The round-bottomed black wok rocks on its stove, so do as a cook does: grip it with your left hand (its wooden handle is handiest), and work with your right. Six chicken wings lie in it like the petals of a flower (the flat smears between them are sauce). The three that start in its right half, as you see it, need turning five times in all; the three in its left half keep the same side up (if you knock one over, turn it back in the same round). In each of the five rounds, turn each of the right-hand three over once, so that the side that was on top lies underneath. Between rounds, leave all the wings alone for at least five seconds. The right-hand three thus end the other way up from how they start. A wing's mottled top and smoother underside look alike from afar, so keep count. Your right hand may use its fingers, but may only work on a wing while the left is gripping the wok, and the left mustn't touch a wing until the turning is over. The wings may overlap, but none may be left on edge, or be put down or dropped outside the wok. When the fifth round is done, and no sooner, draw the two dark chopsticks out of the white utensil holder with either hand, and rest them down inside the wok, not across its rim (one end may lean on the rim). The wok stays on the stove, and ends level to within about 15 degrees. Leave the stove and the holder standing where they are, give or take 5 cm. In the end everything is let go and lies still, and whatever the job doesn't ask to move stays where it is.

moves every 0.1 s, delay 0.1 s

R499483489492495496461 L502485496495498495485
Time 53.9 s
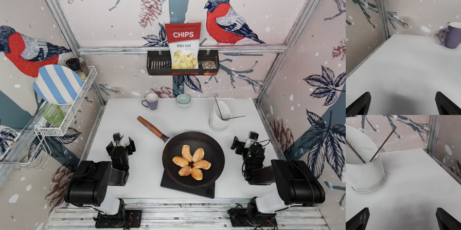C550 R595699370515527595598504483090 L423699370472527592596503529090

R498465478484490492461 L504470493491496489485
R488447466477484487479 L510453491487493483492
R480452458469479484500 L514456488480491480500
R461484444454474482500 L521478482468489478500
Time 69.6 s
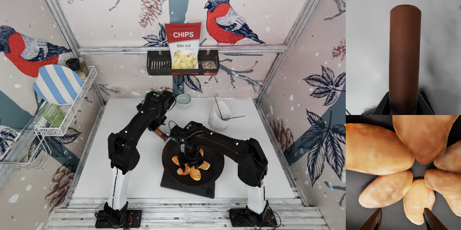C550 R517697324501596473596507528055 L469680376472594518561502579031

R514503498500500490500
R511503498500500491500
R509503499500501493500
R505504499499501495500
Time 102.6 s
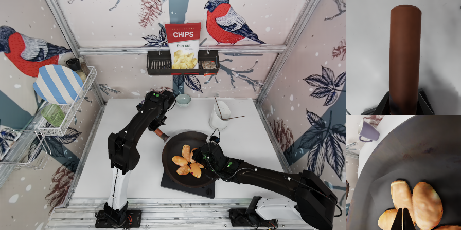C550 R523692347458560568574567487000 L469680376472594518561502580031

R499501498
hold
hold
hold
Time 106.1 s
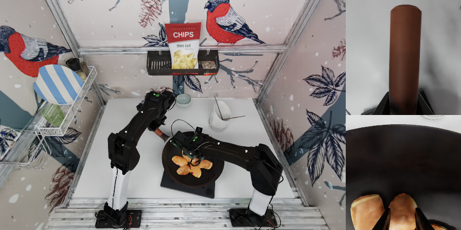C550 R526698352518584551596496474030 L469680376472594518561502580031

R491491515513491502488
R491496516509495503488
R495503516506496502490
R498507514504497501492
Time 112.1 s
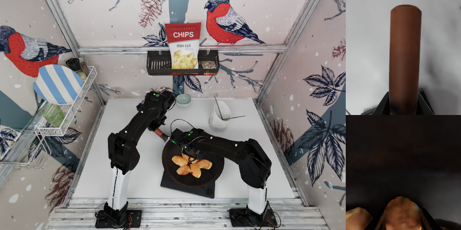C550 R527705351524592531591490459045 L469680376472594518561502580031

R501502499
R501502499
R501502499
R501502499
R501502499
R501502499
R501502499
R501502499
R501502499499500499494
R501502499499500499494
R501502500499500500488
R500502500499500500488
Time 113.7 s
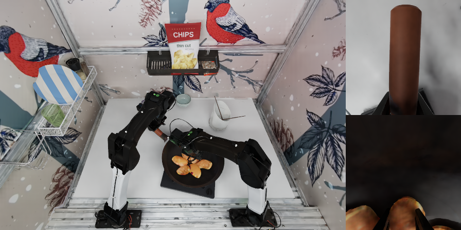C550 R526704351524591533591491460030 L469680376472594518561502580031

R505506497497502499488
R505507497497502499488
R506508497497502499488
R506509497497502499488
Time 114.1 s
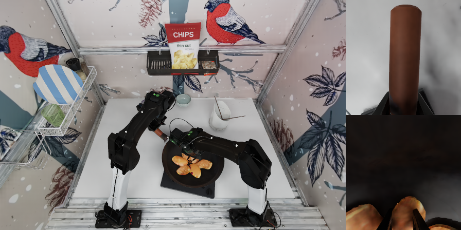C550 R526703351523591534591491460024 L469680376472594518561502580031

R506509497497502499494
R506510496496502499488
R507510496496502499494
R507510496496502499494
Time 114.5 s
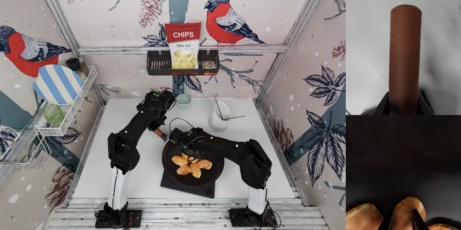C550 R526703351523591534592492461023 L469680376472594518561502580031

R507510496496502499494
R507510496496502499504
R507509495496502499500
R507509495496502498500
R505502493496502498500
R504496491496502499500
R500485488497502499500
R498475484496502499500
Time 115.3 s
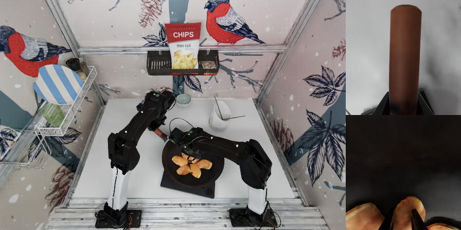C550 R526702352523591535592492461020 L469680376472594518561502580031

R499477484496502499504
R500481486497502500504
R500486488498502501504
R499487489499501501504
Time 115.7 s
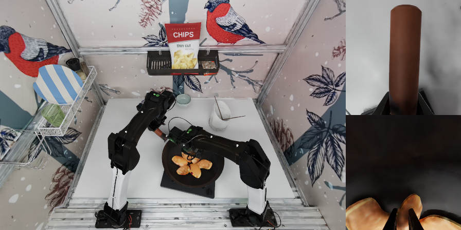C550 R526699351525591533591489459013 L469680376472594518561502580031

R499488489498501501504
R499488489
R500489491498501501504
R500491493
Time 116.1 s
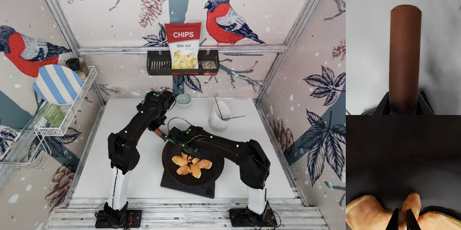C550 R526698349526591532590488459008 L469680376472594518561502580031

R499493495499500502504
R498494497
R498495499
R498495500
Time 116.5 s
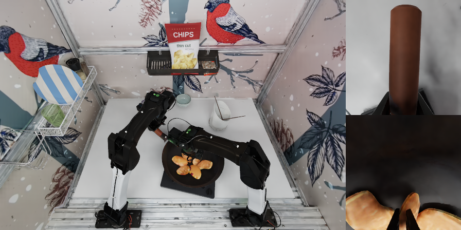C550 R526698348527591530590487458007 L469680376472594518561502580031

R498496501
R498498502
R498499503
R498500504
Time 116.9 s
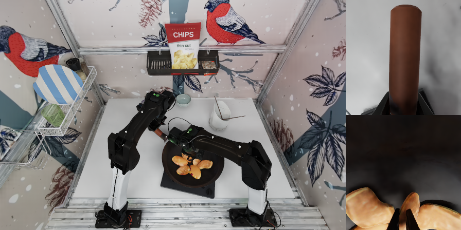C550 R526697347526592529590488458007 L469680376472594518561502580031

R498500504
R498500504
R498500503
R499500503
R500500502
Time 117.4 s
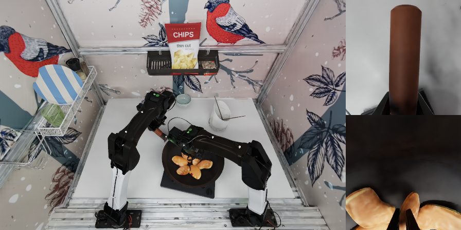C550 R526697347525592530590489458007 L469680376472594518561502580031

hold
hold
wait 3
R501498501507499505500
R500496501515497510500
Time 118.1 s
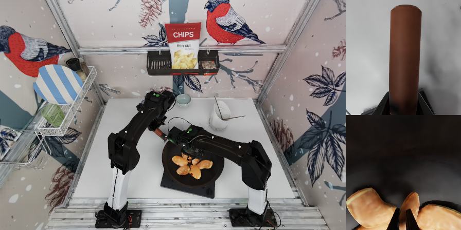C550 R525697348525592530590490458007 L469680376472594518561502580031

R499494500522495517500
R492491503526494521500
R488492506528493524500
R485493510530493526500
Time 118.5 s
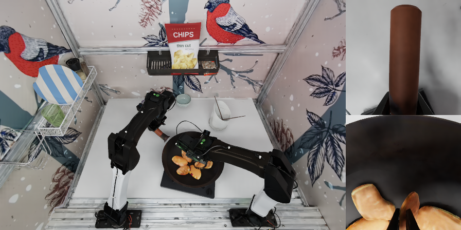C550 R528694345509587549592512462007 L469680376472594518561502580031

R483493512530492528500
R481490512529491529500
R479487514528491528500
R478485515526491528500
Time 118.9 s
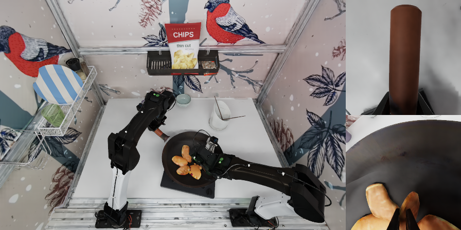C550 R529695345489572568588539474007 L469680376472594518561502580031

R480485514519493521500
R482485512513495514500
R484485510508496510500
R488489507505497507500
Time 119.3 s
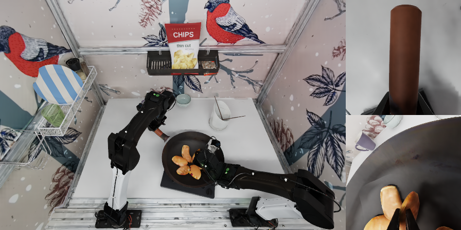C550 R526693346472554579581558489007 L469680376472594518561502580031

R491495505503498505500
R493498503501498504500
R494500503501498503500
R497502501
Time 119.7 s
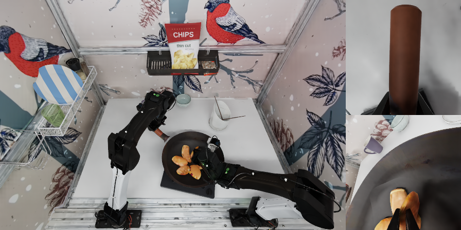C550 R524690348469550581578562492007 L469680376472594518561502580031

R498504500
R499503500
hold
hold
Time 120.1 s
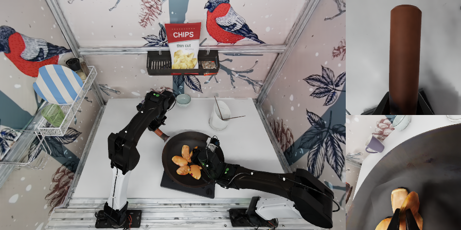C550 R524691348467549581577563493007 L469680376472594518561502580031

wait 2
R501507505
R502515511
R506516508
R511515500
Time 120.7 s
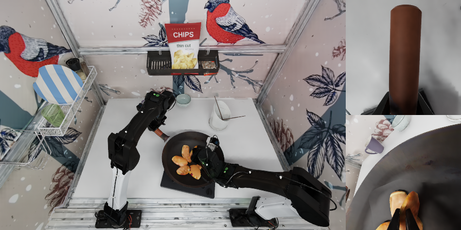C550 R524692350467548581576564493006 L469680376472594518561502580031

R514516493498499497504
R514515489497498497504
R507510489497497497524
R501505489497497497526
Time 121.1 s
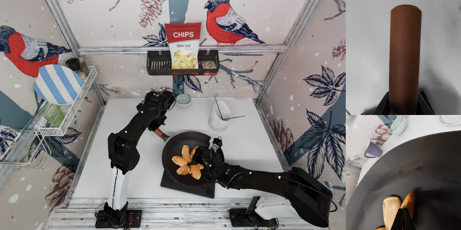C550 R528694351468546583576565493006 L469680376472594518561502580031

R497498488494500494525
R496489487493503492511
R496483489493499483517
R501482492493496475512
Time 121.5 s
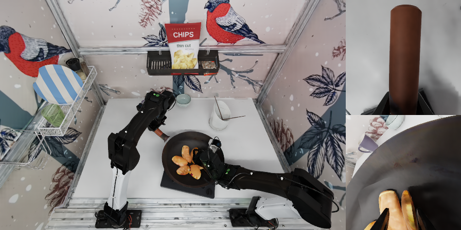C550 R527695348470552580579561491036 L469680376472594518561502580031

R509490491492491465506
R513498486489486457500
R515507481486480451500
R516511477484477448500
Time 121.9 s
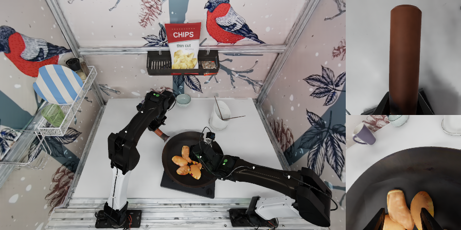C550 R525687348478563574593538496047 L469680376472594518561502580031

R518514474481472448500
R518514472479469448500
R519514472476466450500
R519514471473464452500
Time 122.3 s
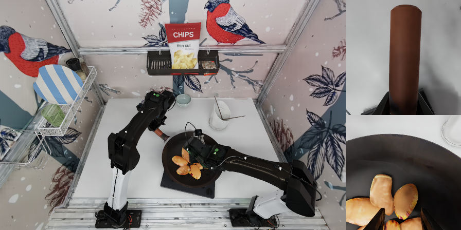C550 R526690345494580559598494518047 L469680376472594518561502580031

R519514471470462456500
R520513471468461458500
R521512473466460462500
R522510474465460465500
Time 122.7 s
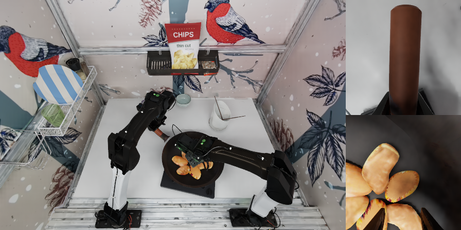C550 R527693340509591541581469551047 L469680376472594518561502580031

R522509476464462470500
R522507477464464473500
R521506479464466477500
R520505480465468480500
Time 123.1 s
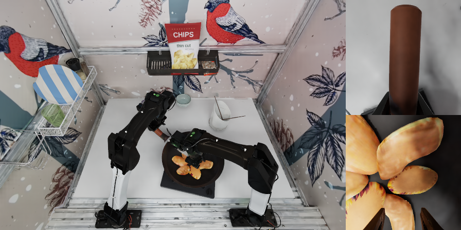C550 R529698337525595517543473586047 L469680376472594518561502580031

R518501481473477485500
R516497482481486489500
R514493483488493492500
R511492486491496494500
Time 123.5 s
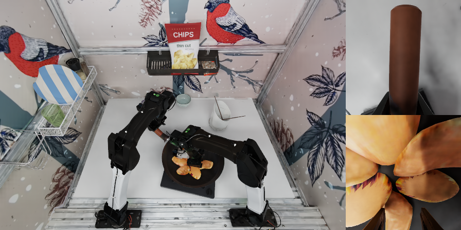C550 R531701336532595504521488597047 L469680376472594518561502580031

R510493488493498494500
R510493489494499494500
R510494490494500495500
R509497491495500495500
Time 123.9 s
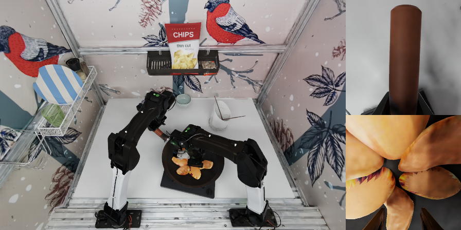C550 R532699335533594503518491598047 L469680376472594518561502580031

R507498493496500496500
R505499496498500497500
R502499498
hold
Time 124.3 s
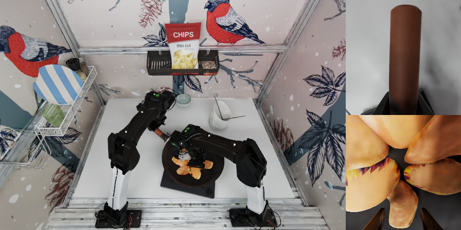C550 R534699333537593499518494598047 L469680376472594518561502580031

hold
hold
hold
R502506497497498502494
R506512494493495503494
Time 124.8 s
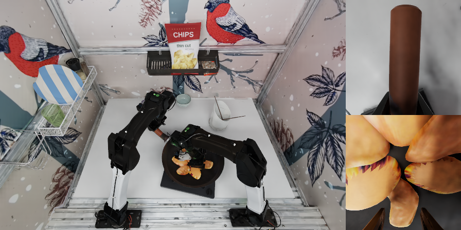C550 R534698333538593498518494598046 L469680376472594518561502580031

R507515494493495503495
R508514496496496503500
R504510499499498504500
R504511499500499504500
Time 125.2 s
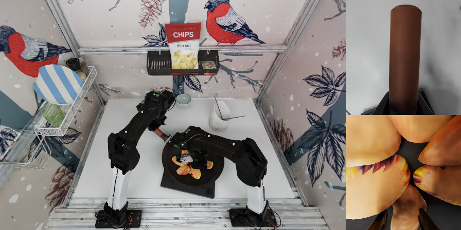C550 R537702331538592494514501599040 L469680376472594518561502580031

R503509500
R503509500
R502508500
R502508500
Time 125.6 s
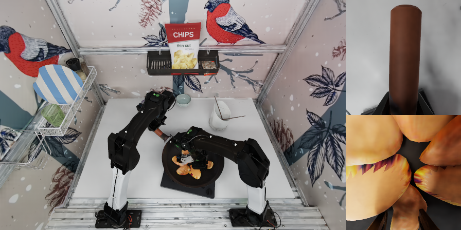C550 R537702331536593495513500599040 L469680376472594518561502580031

R502508500
R502508500
R502508500
R502508500
R502508500
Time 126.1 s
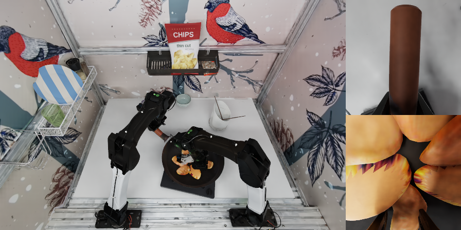C550 R537702331536593495513500599040 L469680376472594518561502580031

R502508500
R502508499
R502508499
R502508499
R502507500507497499500
R501506500515495498500
R501506500514495498494
R501506501509497497494
R501504500504500498488
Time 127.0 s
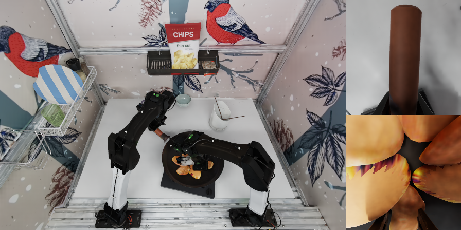C550 R537703331536593507507490599037 L469680376472594518561502580031

R501504498502501499488
R501505498501501500488
R502506498501502500488
R502506499501502500488
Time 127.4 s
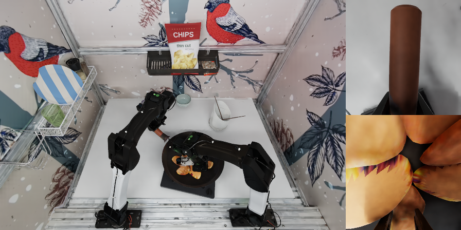C550 R537703331537593509506488599029 L469680376472594518561502580031

R502506499501502499488
R502507499500502499488
R502507499500502499494
R502507499500502499494
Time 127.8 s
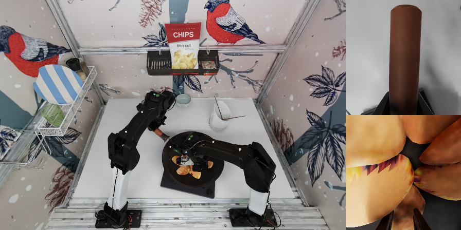C550 R537702331536593509506488599027 L469680376472594518561502580031

R502507499500502499494
R502507499500502499504
R502506499
R501505499
R498499500
R495493501
R490483502
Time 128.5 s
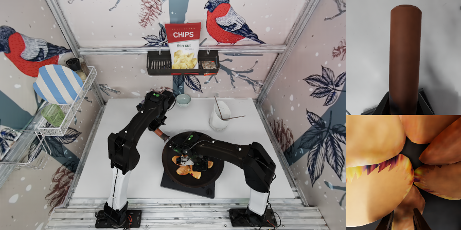C550 R536702331536593509507488599025 L469680376472594518561502580031

R485476502501501499504
R490480501501501499504
R496487497501501498504
R502494494499501497504
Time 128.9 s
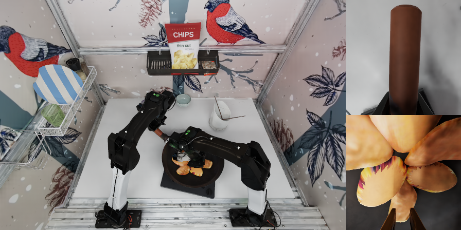C550 R532697333534593509508488599017 L469680376472594518561502580031

R501497495500500497504
R500500500500500500504
R500500500500500500504
R500500500500500500504
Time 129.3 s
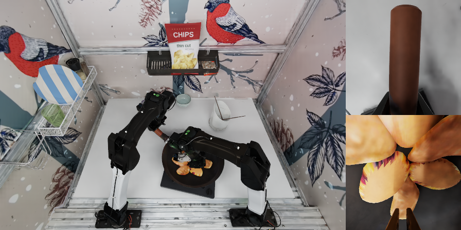C550 R533696332536593507508489599008 L469680376472594518560502580031

R500500500500500500504
R500500500500500500504
R500500500500500500504
R500500501500500500504
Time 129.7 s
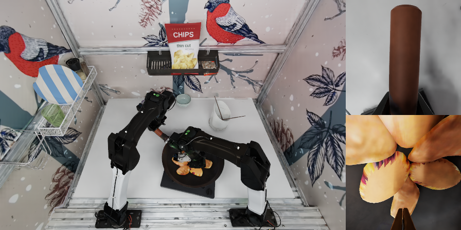C550 R533696332536593507508489599000 L469680376472594518560502580031

hold
R501505509491503504540
R501510517482506508540
R501509516484505507532
R501505507489502505510
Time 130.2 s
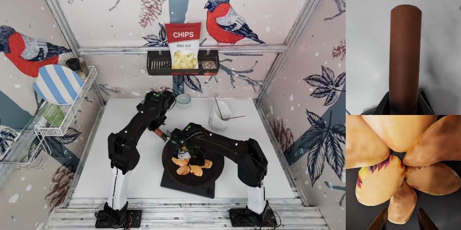C550 R533698336533594498514497599042 L469680376472594518560502580031

R499500495494498503505
R495497492496497502500
R497497495498497501500
R497497496499497501500
